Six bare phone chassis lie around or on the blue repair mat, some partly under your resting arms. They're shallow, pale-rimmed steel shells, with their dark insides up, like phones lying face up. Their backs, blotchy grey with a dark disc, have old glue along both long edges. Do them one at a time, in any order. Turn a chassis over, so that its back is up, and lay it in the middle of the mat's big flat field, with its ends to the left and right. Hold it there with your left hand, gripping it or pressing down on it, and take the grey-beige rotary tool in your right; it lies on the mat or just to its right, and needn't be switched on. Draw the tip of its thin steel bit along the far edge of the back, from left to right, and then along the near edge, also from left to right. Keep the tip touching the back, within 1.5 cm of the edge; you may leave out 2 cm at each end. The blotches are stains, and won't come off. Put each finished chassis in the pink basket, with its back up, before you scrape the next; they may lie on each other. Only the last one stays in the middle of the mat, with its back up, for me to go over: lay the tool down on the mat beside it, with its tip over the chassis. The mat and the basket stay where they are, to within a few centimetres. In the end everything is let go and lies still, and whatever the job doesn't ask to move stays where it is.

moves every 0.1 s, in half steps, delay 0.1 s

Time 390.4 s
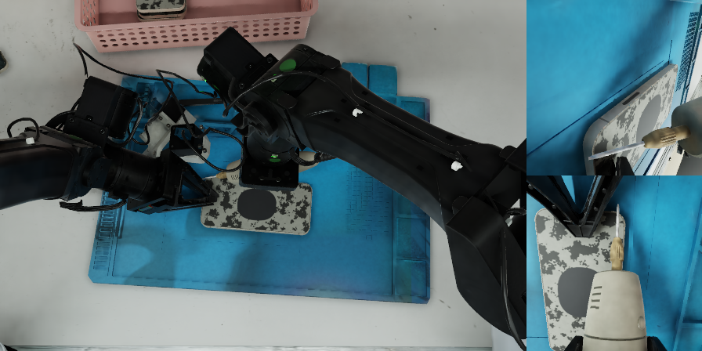C571 R503697322489599502504498600035 L487709316580560493560420495000

R513492495 L491510499498496506500
R512492496 L491510499498498506500
R510490497 L491510499498496506500
R504488498 L491510499498496506500
R503498495500498500490 L491510499498498506500
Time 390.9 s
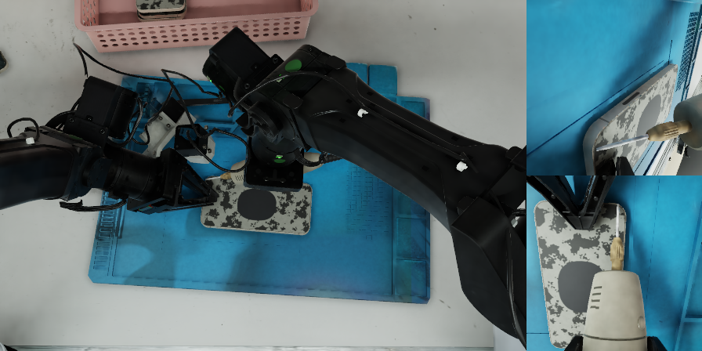C571 R504697322488599502505498600035 L487709316580560493560420495000

R506512492497498498490 L491510499498498506500
R513522492493500495490 L491510499498496506500
R517526493495502494490 L491510499498496506500
R526522494495504494490 L491510499498496506500
